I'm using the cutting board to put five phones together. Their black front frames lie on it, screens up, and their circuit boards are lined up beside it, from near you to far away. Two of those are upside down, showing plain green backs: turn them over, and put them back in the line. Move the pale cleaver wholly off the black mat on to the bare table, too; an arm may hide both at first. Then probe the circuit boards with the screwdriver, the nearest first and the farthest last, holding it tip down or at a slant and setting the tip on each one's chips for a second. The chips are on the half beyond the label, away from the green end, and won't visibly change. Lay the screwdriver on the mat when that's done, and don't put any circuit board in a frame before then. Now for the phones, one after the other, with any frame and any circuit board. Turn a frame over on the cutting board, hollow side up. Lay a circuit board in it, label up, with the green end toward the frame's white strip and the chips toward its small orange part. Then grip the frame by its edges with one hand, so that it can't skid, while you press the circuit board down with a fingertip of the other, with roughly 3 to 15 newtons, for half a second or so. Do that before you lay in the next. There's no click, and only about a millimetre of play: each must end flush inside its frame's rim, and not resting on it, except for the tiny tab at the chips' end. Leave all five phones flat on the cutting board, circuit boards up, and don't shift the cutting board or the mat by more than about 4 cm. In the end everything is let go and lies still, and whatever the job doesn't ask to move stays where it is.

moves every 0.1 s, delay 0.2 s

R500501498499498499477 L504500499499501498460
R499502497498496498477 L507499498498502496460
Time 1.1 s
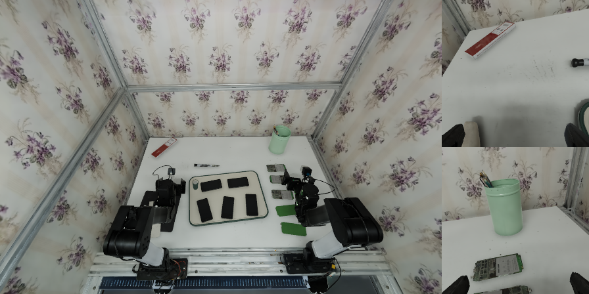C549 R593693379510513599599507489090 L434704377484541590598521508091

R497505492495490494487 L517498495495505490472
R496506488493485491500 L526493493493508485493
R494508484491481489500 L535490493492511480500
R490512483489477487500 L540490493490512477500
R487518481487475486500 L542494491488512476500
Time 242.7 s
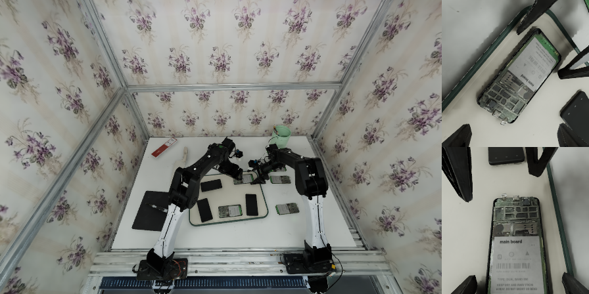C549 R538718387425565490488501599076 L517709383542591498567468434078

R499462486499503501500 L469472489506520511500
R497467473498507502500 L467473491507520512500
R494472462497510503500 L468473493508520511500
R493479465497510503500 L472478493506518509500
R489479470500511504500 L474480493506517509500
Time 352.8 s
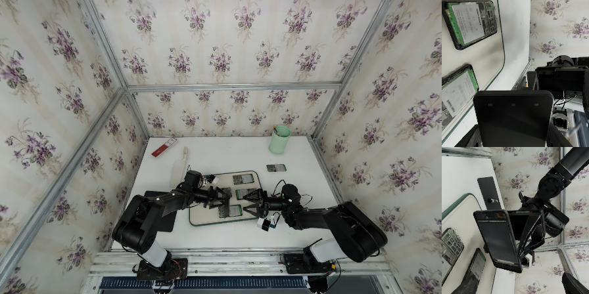C549 R523686333400507504493401513076 L507695342596529496528404497057

R500496501515497502500 L514465497512508482500
R500497502515497502500 L513465497512507483500
R499499502515497502500 L513467495512507483500
R499498503514497502500 L512470494511507484500
R499497504514497503500 L510470494511507486500
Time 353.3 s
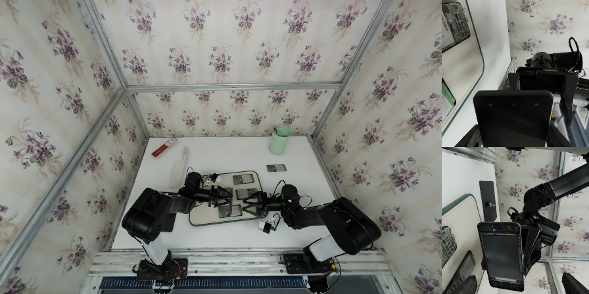C549 R522687331400506498494400498076 L511693343599513493513401495057

R499496505513498503500 L508469494512506487500
R499495506510499502500 L506471493512505490500
R500494507508500502500 L505475492511505492500
R500494508506501502500 L503478492509504494500
R500495508504502501500 L503481493508504495500
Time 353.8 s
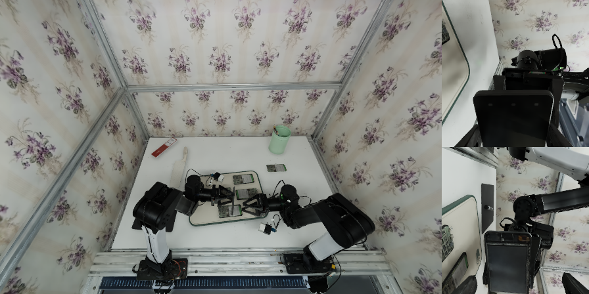C549 R522687330400504494496401488076 L513690343600504491503400491057

R500496508503502501500 L503483493507503496500
R500497507502502501500 L503485493507503496500
R500499505 L502486494507503497500
R500500503 L501488496506502498500
R500500503 L500491498504501498500
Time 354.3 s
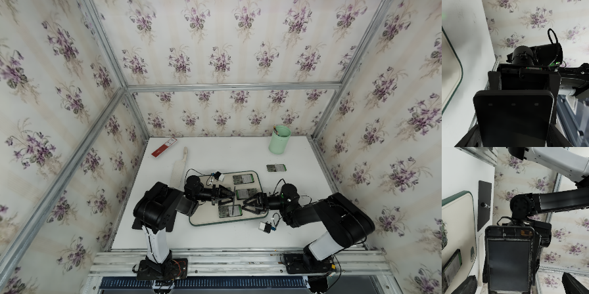C549 R522686332400503494498401484076 L514688341599502488500401488057

R500499502 L500492500504500499500
L500495500
L500497501
hold
L501503501
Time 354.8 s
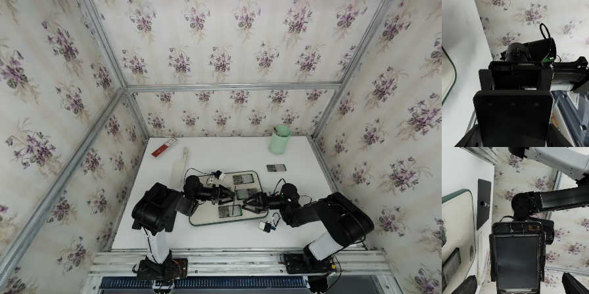C549 R522686332400503494498401483076 L514685341599500487498401483057

L501504501
L501502501
L500502502
L500501502
hold
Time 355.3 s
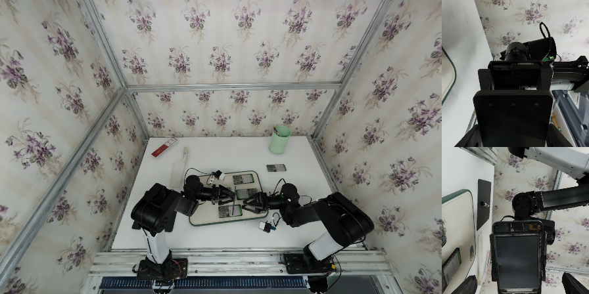C549 R522686332400503494498401484076 L514685341599501487499401484057

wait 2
R495500500
R489500501
R485500502500501501500
R483500501
R484500501
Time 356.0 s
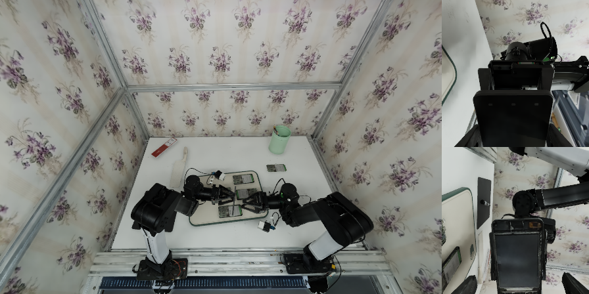C549 R521686333400503496498401484076 L514685341599501487499401484057

R486498501
R488497501
R489498501501501501500
R489499500
R489500500
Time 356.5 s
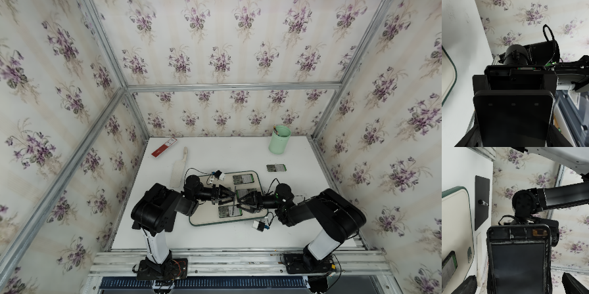C549 R516686334400502497498401484076 L514685341599501488499401484057

R492500499
R494499499
R496499499
R497499498
R497500498
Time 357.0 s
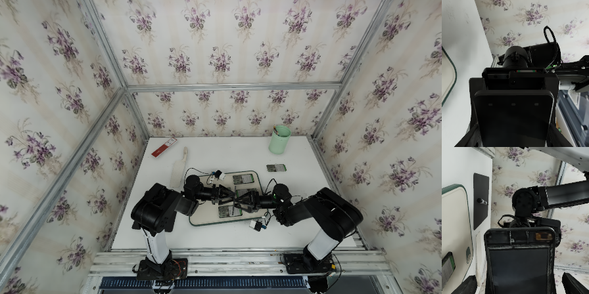C549 R514686334400502498498401484076 L514685341599501488499401484057

R497500497
R497500497500499501495
R498499498500500501495
R499499500500500501492
R500499500500500500492
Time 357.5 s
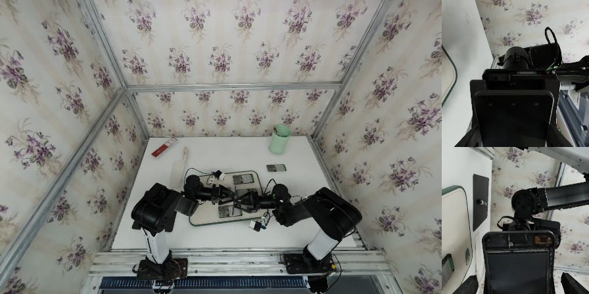C549 R513686334400502497499401484072 L514685341599501488499401484057

R501500500500500500492
R501500500500500500492
R500500500500500500492
R500500500500500500492
R501500499500500500492
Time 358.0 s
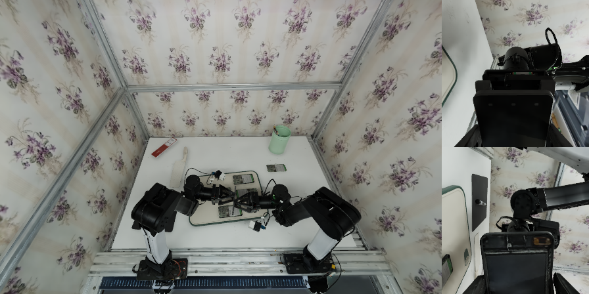C549 R513686334400502497499401484057 L514685341599501488499401484057

R501500499500500500495
R500500499500500500495
R500500499500500500506
hold
hold
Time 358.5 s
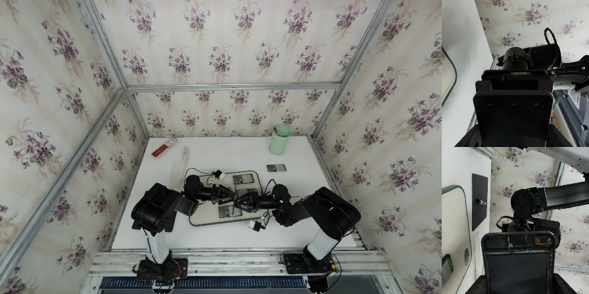C549 R513686334400502497499401484057 L514685341599501488499401484057

hold
L500501500499500500522
L500500500499500500522
L500500500499500500514
hold
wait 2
